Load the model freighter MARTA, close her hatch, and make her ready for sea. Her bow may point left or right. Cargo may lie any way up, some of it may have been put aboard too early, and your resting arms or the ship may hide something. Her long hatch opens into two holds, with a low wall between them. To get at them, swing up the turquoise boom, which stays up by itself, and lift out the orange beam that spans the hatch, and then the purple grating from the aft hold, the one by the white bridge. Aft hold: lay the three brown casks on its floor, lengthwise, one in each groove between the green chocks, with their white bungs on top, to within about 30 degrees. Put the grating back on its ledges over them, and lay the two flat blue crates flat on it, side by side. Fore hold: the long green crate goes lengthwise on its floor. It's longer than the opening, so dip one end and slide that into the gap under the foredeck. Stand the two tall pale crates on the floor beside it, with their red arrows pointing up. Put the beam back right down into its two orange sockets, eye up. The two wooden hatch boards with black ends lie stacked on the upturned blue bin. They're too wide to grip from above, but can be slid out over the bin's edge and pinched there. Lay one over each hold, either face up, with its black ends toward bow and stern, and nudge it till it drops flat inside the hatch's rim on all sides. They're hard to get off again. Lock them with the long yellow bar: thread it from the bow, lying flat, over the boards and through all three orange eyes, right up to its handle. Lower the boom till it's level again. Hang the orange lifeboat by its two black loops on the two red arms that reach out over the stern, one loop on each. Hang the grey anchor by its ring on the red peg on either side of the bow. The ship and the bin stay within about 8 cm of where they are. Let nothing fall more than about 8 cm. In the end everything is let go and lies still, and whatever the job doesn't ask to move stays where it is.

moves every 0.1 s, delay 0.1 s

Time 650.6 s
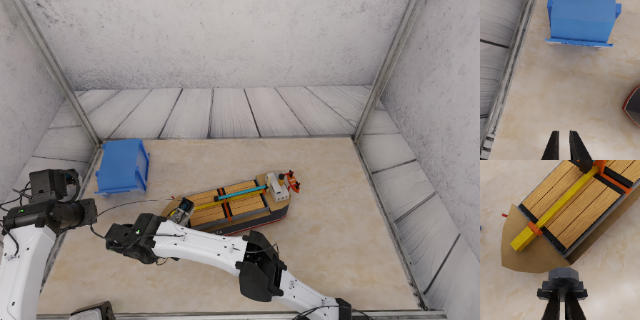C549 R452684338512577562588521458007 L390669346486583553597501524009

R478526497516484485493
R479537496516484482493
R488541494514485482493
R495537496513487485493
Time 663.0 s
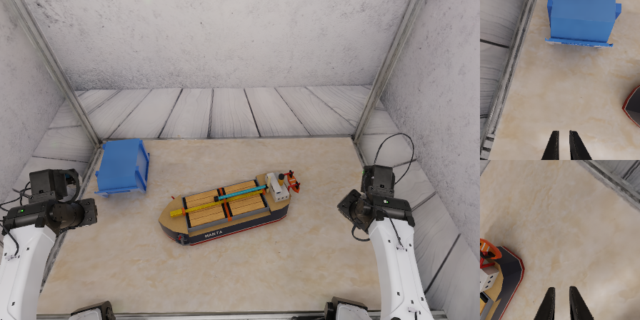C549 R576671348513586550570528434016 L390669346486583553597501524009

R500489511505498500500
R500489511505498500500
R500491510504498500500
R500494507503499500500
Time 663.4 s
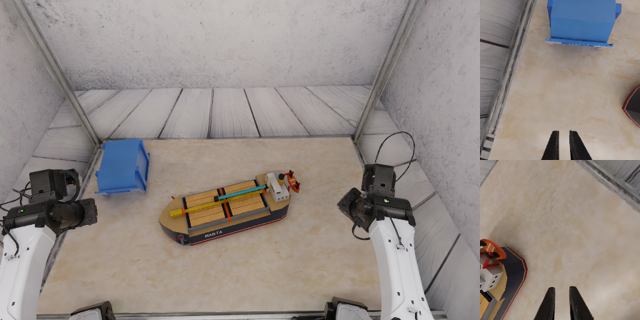C549 R576669350512584553571530436016 L390669346486583553597501524009

R500498504
hold
hold
hold
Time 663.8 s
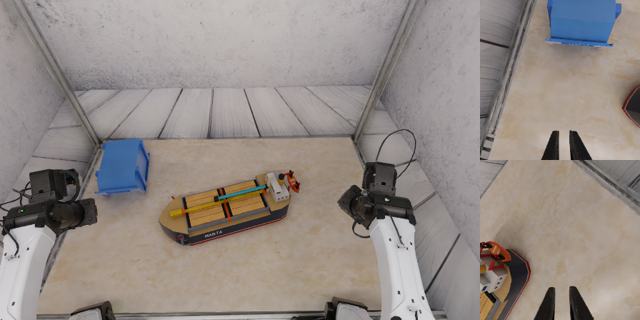C549 R576668351512583554571531437016 L390669346486583553597501524009

hold
R500500499500500500540 L500500500500500500540
R500500499500500500540 L500500500500500500540
R500500499500500500525 L500500500500500500532
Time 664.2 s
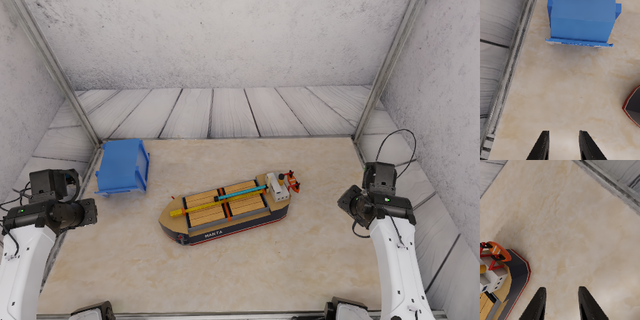C549 R577668351512583554571531437055 L390669346486583553597501524048

L500499500500500500512
L500500500500500500507
hold
hold
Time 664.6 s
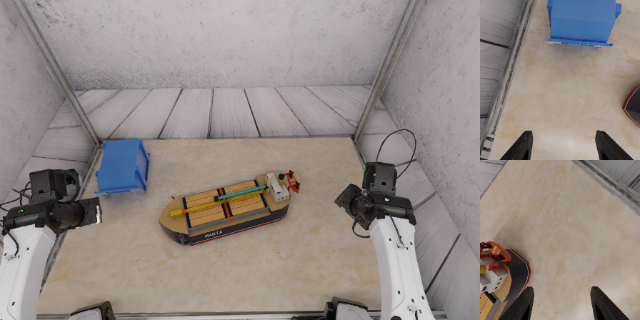C549 R577668351512583554571531437059 L390669346486583553597501524060

hold
hold
hold
hold
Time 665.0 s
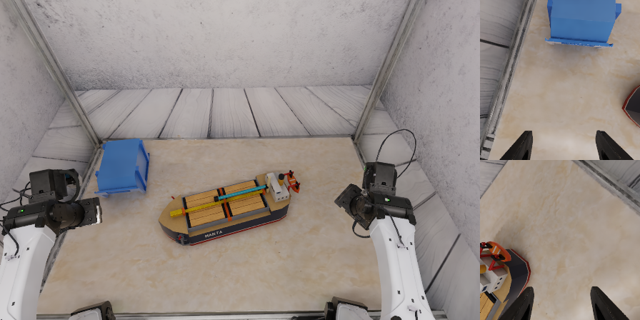C549 R577668351512583554571531437059 L390669346486583553597501524060

hold
hold
hold
hold
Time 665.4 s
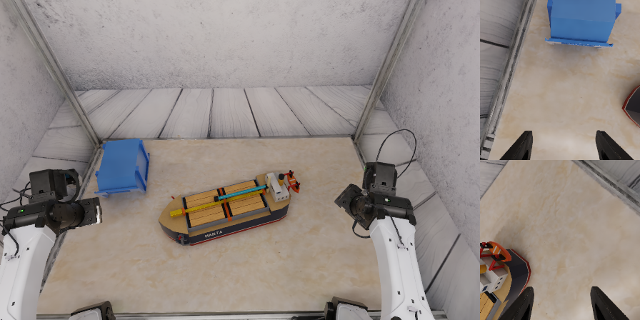C549 R577668351512583554571531437059 L390669346486583553597501524060

hold
hold
hold
hold
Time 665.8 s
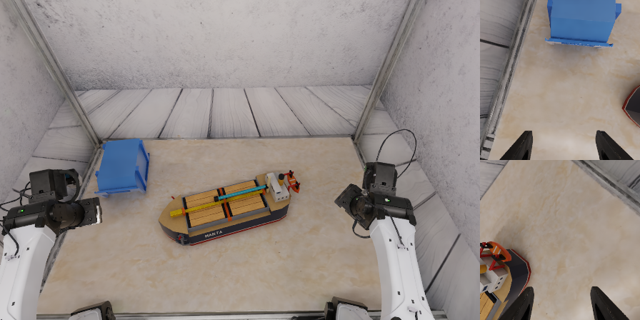C549 R577668351512583554571531437059 L390669346486583553597501524060

done
